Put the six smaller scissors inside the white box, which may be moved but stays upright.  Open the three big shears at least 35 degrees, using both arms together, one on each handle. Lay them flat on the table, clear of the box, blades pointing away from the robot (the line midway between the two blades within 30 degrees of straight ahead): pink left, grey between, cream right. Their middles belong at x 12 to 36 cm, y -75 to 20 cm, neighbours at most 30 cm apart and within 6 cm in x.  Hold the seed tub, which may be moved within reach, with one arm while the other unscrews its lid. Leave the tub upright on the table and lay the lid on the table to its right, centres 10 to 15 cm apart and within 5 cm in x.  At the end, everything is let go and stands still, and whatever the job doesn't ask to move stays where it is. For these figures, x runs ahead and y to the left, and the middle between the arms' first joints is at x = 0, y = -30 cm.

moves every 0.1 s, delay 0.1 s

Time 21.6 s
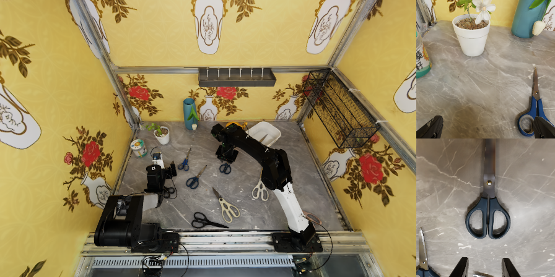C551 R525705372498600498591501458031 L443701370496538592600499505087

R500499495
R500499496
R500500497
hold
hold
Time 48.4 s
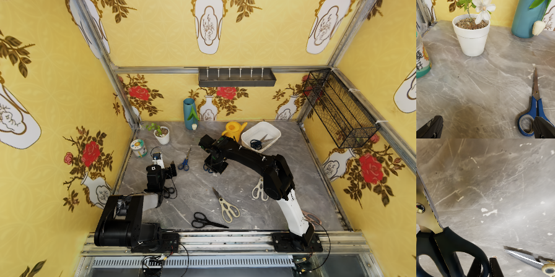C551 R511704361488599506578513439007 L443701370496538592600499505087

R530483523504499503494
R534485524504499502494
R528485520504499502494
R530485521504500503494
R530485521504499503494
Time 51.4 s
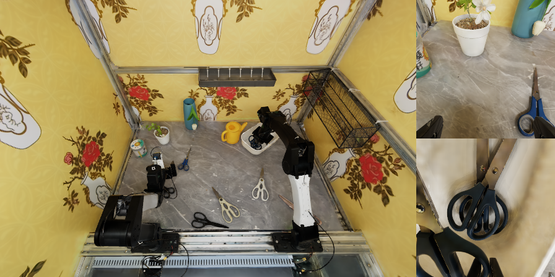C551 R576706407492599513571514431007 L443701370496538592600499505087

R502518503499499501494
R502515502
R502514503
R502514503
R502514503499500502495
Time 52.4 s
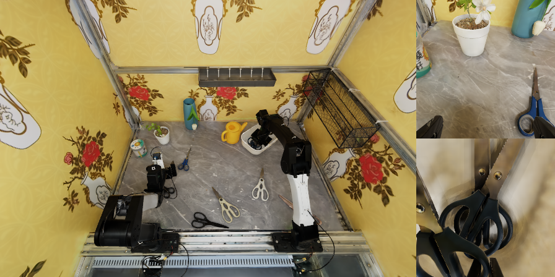C551 R576713409492599512571514431007 L443701370496538592600499505087

R502508499
R503508499
R503508499
R502505500
R501503501
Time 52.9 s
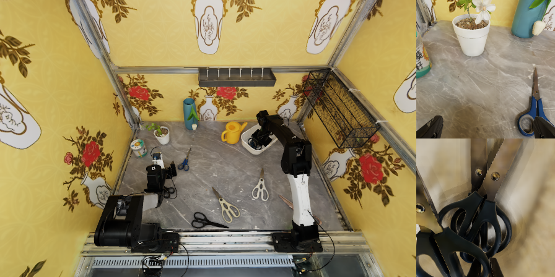C551 R577714408492599511571514431007 L443701370496538592600499505087

R499502500
R499502500
R499502499
hold
hold
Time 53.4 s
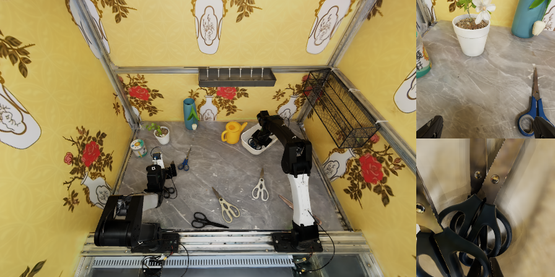C551 R577715409491599511571515431007 L443701370496538592600499505087

hold
hold
R500500500500500499515 L505501503494502501460
R500500500499500499514 L510502506487503502460
R501488498500500499512 L514502510481505502470
R502477497 L517502510477506503490
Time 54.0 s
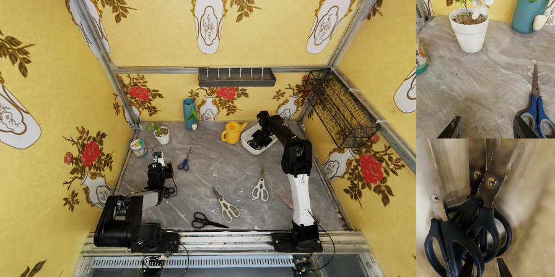C551 R577715409491599511571514431019 L444701371497544590600499503046

R502462493500499499500 L515510504475506504494
R501450491 L514517498473506504500
R501445487500498499500 L512523494473505504500
R496451474500492499500 L511523494473505504500
R491458463499487498500 L512519495474506504500
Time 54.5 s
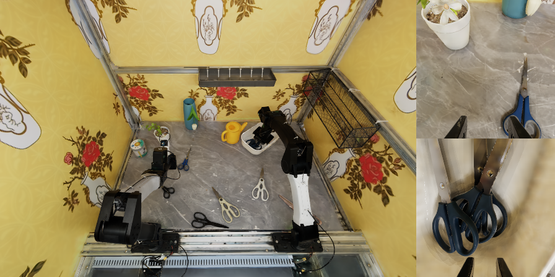C551 R577706407491599510572513432020 L450699377501563578600502496039

R489465460499486498500 L511514496477505504500
R482468461501483498500 L512513496477506504500
R479473462502481498500 L513513495476506503500
R483478466502483498500 L511512494478506503500
R483478469504482498500 L511512494477506503500
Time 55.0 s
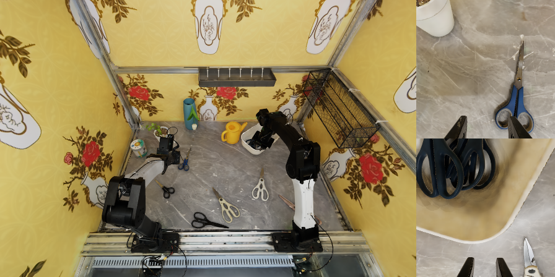C551 R572700391492600501583507445020 L454701380503579561599504490039

R484478468504481498500 L512512492475506503500
R487480472504483498500 L511511493477506503500
R485479470504482498500 L513511492476506503500
R484480468504482498500 L512511489475506503500
R487482470504484498500 L511510490477506502500
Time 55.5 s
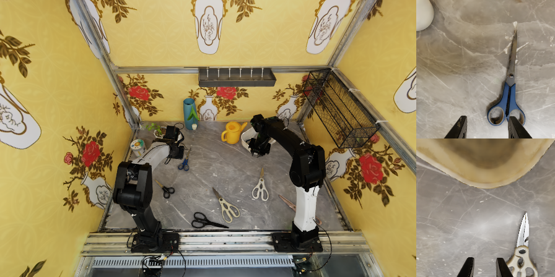C551 R564699378494600498594505465020 L459702383503591542599504484039

R485481469504483498500 L511510489476506502500
R485481468504482498500 L512510487474506503500
R488483471503484498500 L511509488476506503500
R487483468502483498500 L512509486475506503500
R488483468502484498500 L510509482475506503500
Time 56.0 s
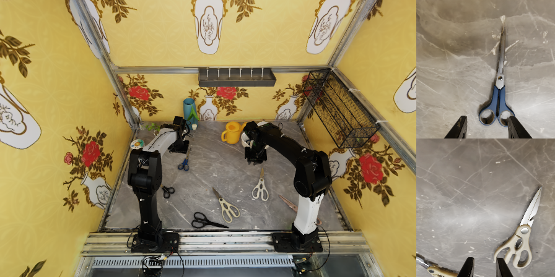C551 R557697365496600496599503487020 L464703387503597522597503477039

R490484467502484498500 L509508484476505503500
R494485477503489499500 L506508481480504502500
R497485481502491499500 L502507478484503502500
R498487483502492499500 L499505478487502501500
R498488482502492498500 L499503482490501501500
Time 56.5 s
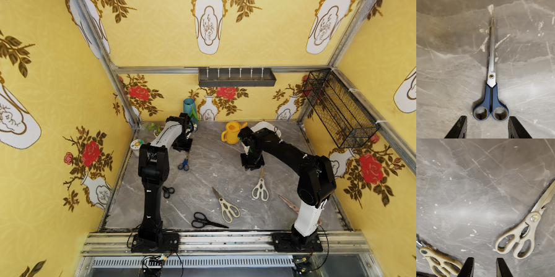C551 R552695356498600495600502503020 L467704388501600507596501473039

R497487481502493499500 L500503486492501500500
R498486484502494499500 L500504488493501500500
R500486486502495499500 L500504490494501500500
R501487487501496499500 L500503493496501500500
R502488486501496499500 L500501496
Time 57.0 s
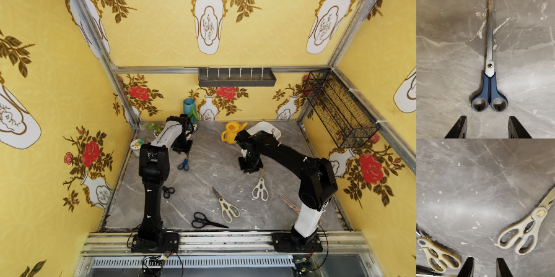C551 R549695351499600495599501511020 L467705384501600500596499472039

R502488486501496499500
R502488488502497499500
R503487491502497499500
R504488493
R505488494
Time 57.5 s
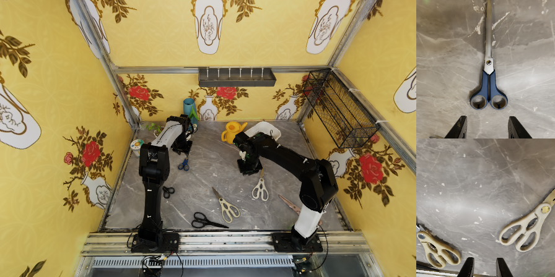C551 R548695348500600494599501515020 L467705384501600499596499471039

R505488495
R505488494
R504490495
R503494496
R502499498
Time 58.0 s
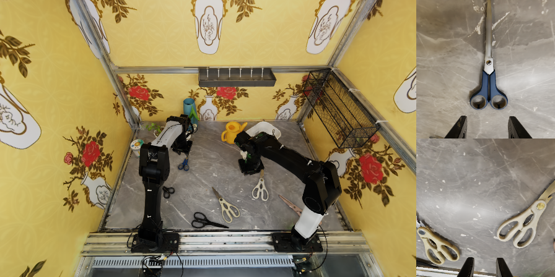C551 R549692347500600496599500516020 L467705384501600499596499471039

R501502499
hold
hold
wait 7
L501515501500499500500
L502527502500498500500
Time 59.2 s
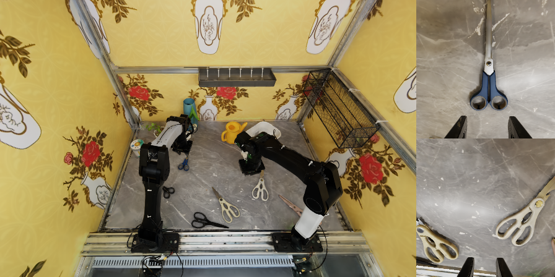C551 R549692347501600496599500516020 L467706384501600499596499471039

L503529503
L503528506501497500500
L503528507501497500500
L502530505
L501526503
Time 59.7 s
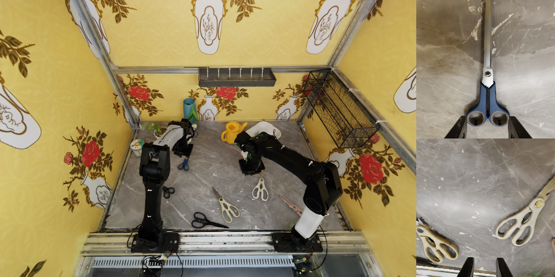C551 R549692347501600496599500516020 L467714384501600500596499472039

L501521502
L501518502
L501518501
L501519500
L500519500
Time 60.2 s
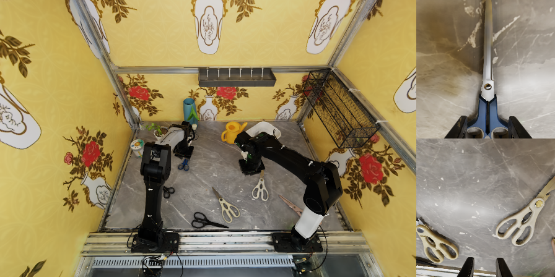C551 R549692347501600496599500516020 L468718385502600501596499472039

L500519499
L500518499
L500516499
L500514499
L500512499
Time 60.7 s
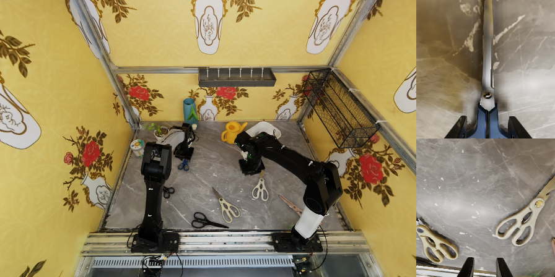C551 R549692347501600496599500516020 L468721385502600501596499472039

L500511498
L499511498
L499511498
L499509498
L500505498
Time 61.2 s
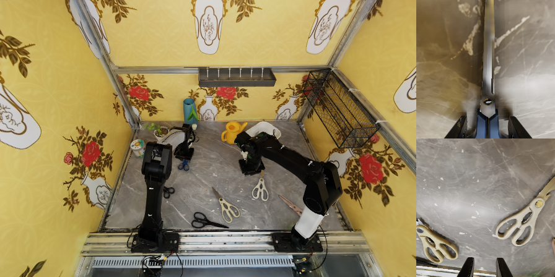C551 R549692347501600496599500516020 L468723385501600500596499473039

L500503499
L500503499
L500503499
L500503499
L500503499
L500502499
L500502499
L500502499
L500502499
L500502499
L500501499
L500500499
L500500499500500500462
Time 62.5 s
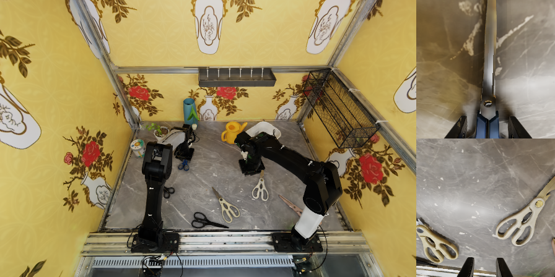C551 R549692347501600496599500516020 L468724385501600500597499474039

L500500499500500500462
L500497499500500500480
L500497499500500500480
L499497499500500500480
L499497499
L499497499
L500488499
L500480499
L499463499
L500447500
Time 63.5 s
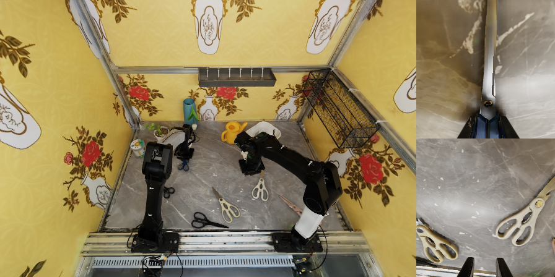C551 R549692347501600496599500516020 L467723384501600498597499474021

L500434503
L500428502
L499442498
L498458495
L498472493
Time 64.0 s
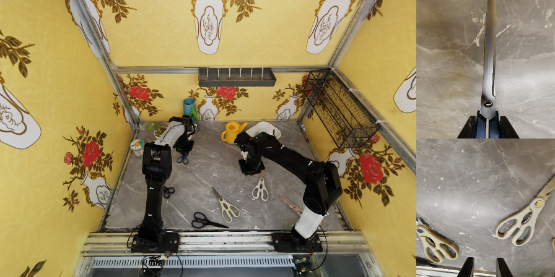C551 R549692347501600496599500516020 L468709386501600498597499474021

L499474496
L500474500504500499490
L500474502505500499490
L500475503506500499490
L500479503506500499490
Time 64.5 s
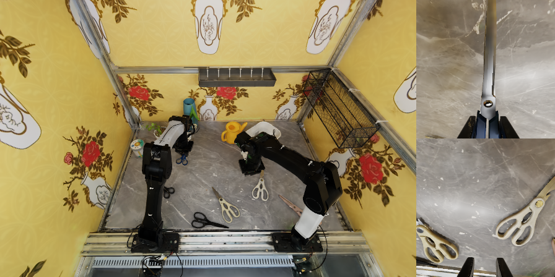C551 R549692347501600496599500516020 L467707384500600495597499474021

L500484503504500499490
L500493502
hold
L500505500
L499505500
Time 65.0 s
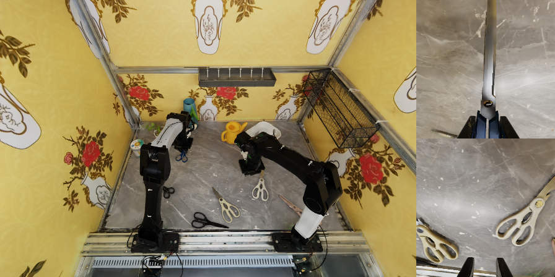C551 R549692347501600496599500516020 L468701385501600500597499474021

L500505500
L500505500
L500505500
L500505500
L500505500
L500505500
L500505500
L513507494
L527509487
L530508486
L535506484
L535501486503498499490
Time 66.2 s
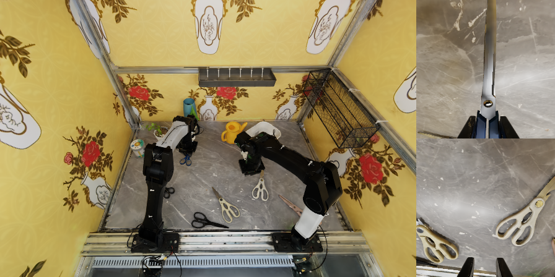C551 R549692347501600496599500516020 L475705381500600496596499472021

L537501485503497499490
L538499484504497499490
L541495484505497498490
L540495484505497498490
L539496484505496498490
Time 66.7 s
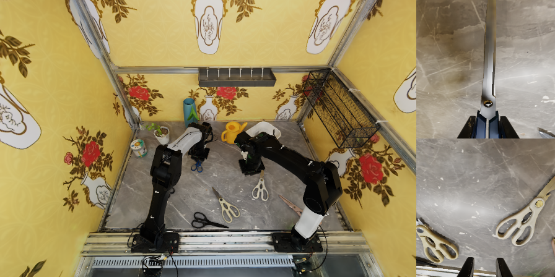C551 R549692347501600496599500516020 L490710373499600495596500470021

L538497485505496498490
L536499485504496498490
L524497491503496498490
L515505494503496499490
L510512496502496499490
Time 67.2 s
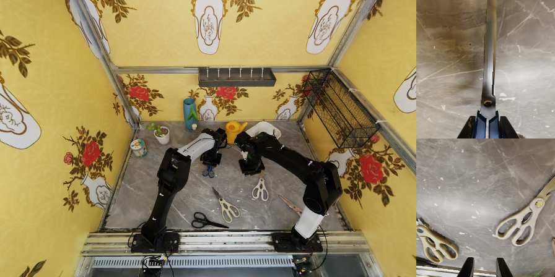C551 R549692347501600496599500516020 L505711367500600498595499470021

L507517498501497500490
L505514499
L505515500
L502516498
L500516498
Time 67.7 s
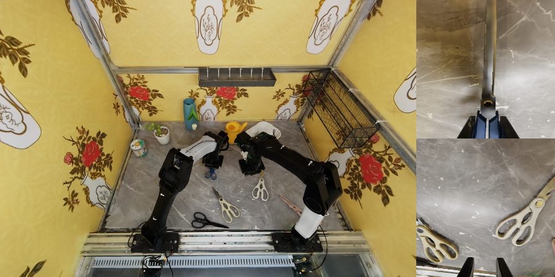C551 R549692347501600496599500516020 L507716366501600499596499473021

L500514499
L500513499
L500513499
L499511498
L500510499
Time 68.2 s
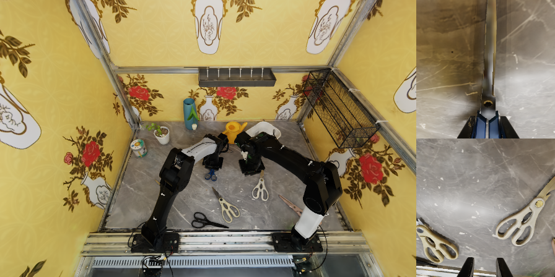C551 R549692347501600496599500516020 L507720366501600499596499473021

L500509499
L499508498
L499506498
L499505497
L499505498
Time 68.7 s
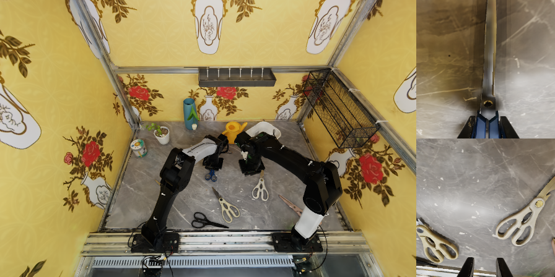C551 R549692347501600496599500516020 L507721367501600499596499473021

L499505498
L499504498
L499503498
hold
hold
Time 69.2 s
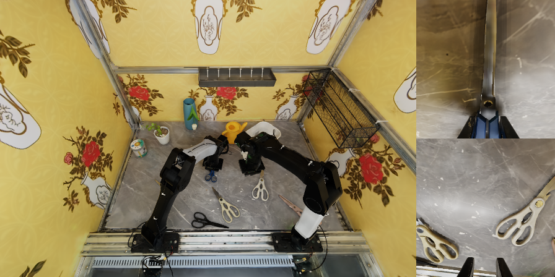C551 R549692347501600496599500516020 L507722366501600499596499473021

hold
hold
L499499501501500500518
L499499501501500500518
L500499500501500500516
L500498501
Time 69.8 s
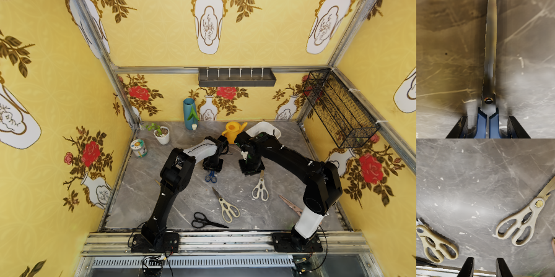C551 R549692347501600496599500516020 L507723366500600499596499473037

L500498501
L500497501
L500488500
L500479500
L500465500
L501450502
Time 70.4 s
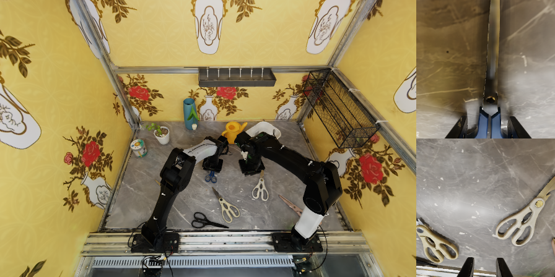C551 R549692347501600496599500516020 L507722365499600498596500473038

L502446503
L489447497504498499500
L475452491505496499500
L465456487506494500500
R491502505500503501518 L458465488508493500500
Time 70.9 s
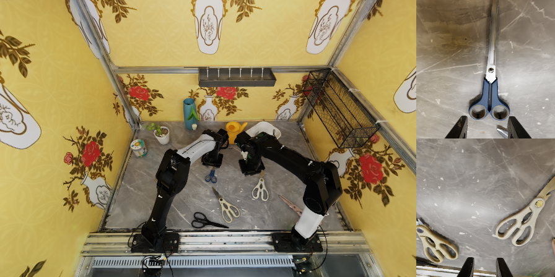C551 R549692347501600496599500516020 L505708364500600501597500474038

R483505509501505501518 L454475492509492500500
R475506513501507502510 L453483493510491500500
R478502513503506503500 L467487500510493499500
R474500516504508504500 L469487502511494499500
R471500519504510504500 L468486502513494498500
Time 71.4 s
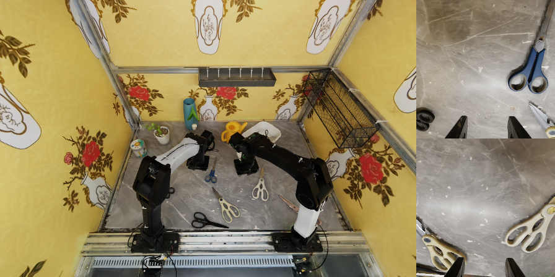C551 R544695349501600495599499512038 L488701358498600507599504483038

R465502522504511504500 L460486498513493499500
R472503517503510503500 L467485500512494499500
R473503516502510503500 L468484502513494499500
R471502517503511504500 L467486502513495499500
R466503520503512504500 L459488497512494500500
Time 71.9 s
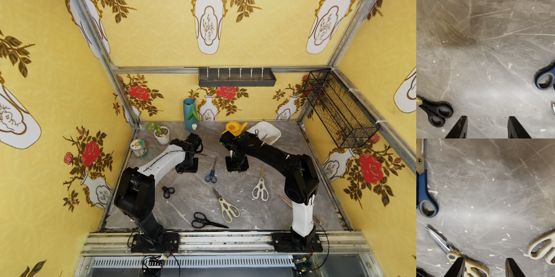C551 R533698355498600498600502503038 L474699354497598518600505493038

R473503514502509503500 L467487500511496500500
R473504515502510503500 L468486501512496500500
R472503516502510503500 L466488500512496500500
R467503519503512504500 L459488497512495501500
R474503514502509503500 L467488499511497501500
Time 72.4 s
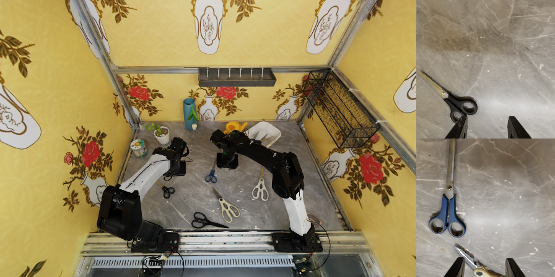C551 R521701362494600501600506492038 L460697350494596527600505503038

R476504512501510502500 L468487500512497501500
R474504514502510502500 L466488499512497501500
R470504518502511502500 L459488496512496501500
R477505512501509501500 L469488499511498501500
R490503506500507500500 L470488500511499500500
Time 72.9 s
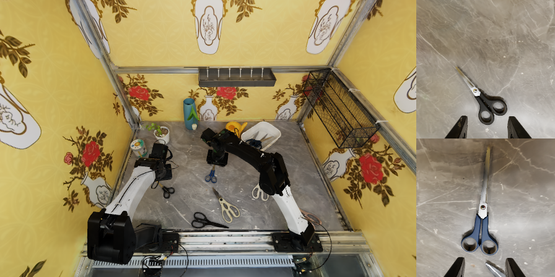C551 R509704368490599504598510483038 L444695346490593536599505514038

R501500500499505498500 L469489499511499500500
R503496501500503499500 L463489497512497500500
R502496502 L472488499511499500500
R501497503 L478488502511501500500
R501497503 L482489504510502500500
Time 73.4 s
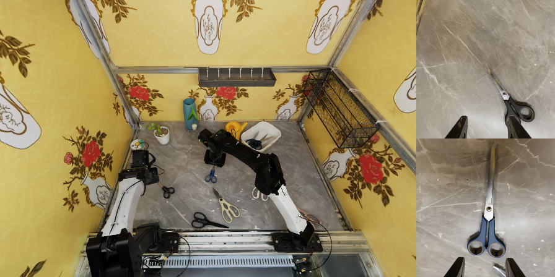C551 R508705368491600503597509479038 L430693342485589543597505524038

R501497503 L482490504509502501500
R501498503 L485489505509502501500
R502500502 L488489506509503501500
R502501502 L490490506508503501500
R501501502 L491490506508503501500
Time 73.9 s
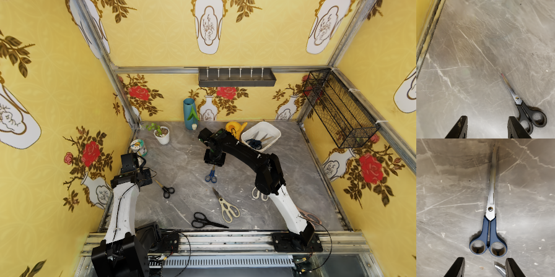C551 R508704368491599504597510478038 L423692341483587547596504527038

L492490506507503501500
L492491506507502501500
L492490506507502501500
L494491506507503501500
L496491507507503501500
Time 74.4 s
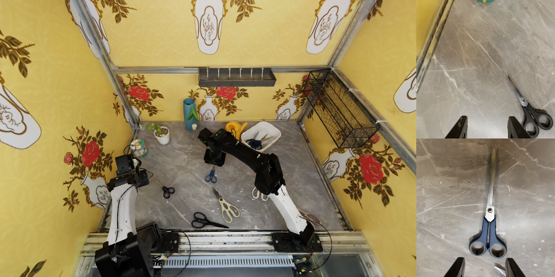C551 R508704369491600504597510478038 L420691340483586549596503529038

L499491507506503501500
L500491508506503501500
L499491508506503501500
L499491508506503501500
L499492506505502501500
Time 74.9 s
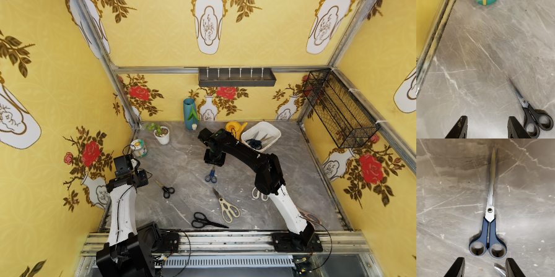C551 R508704369491600504597510478038 L419691340483585551596502527038

L500494504503501501500
L500497503
hold
hold
hold
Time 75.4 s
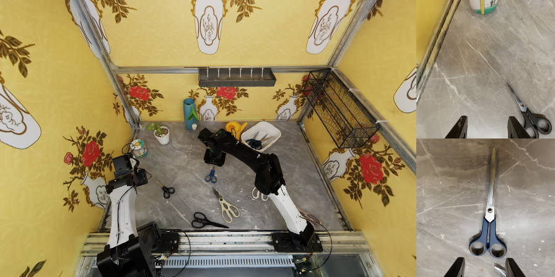C551 R508704369491600504597510478038 L419689342483582554596502526038

hold
R499515497496501496500
R498527496493501493500
R499530495492501492500
R503532492493501493500
R505524489495500494500
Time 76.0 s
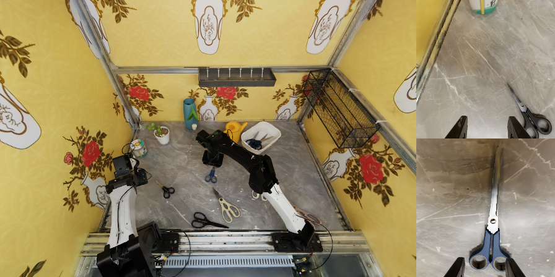C551 R507712370496600500597504477038 L419689342483583554596502526038

R502517492497500497500
R499514494
R499515496
R500517496
R500517496
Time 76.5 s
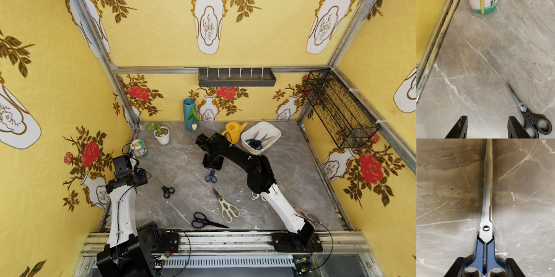C551 R508717368499600497597501477038 L419689342483583554596502526038

R500516496
R499515496
R499515496
R499513497
R499511497
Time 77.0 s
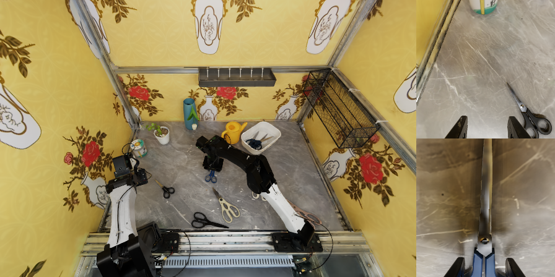C551 R508721368499600496597500477038 L419689342483583554596502526038

R499508497
R500508496
R500507495
R501507494
R501507495
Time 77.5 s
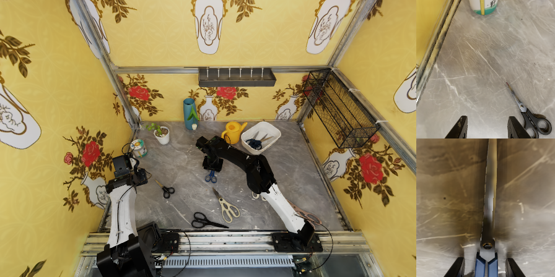C551 R507722368498600497597501477038 L419689342483582554596502526038

R501505495
R500503496
R501503496
R501503496
R501503496
R500503496
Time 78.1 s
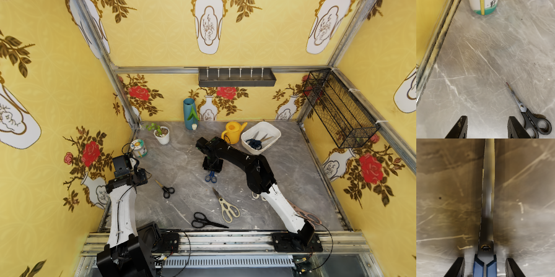C551 R508723368499600497597500477038 L419689342483582554596502526038

R500503496
R500503496
R500503496
R500503496
R500503496
R500502497
R500500496
R500500497498500499462
R500500497498500499462
R501500497498500499480
R501499498499500500480
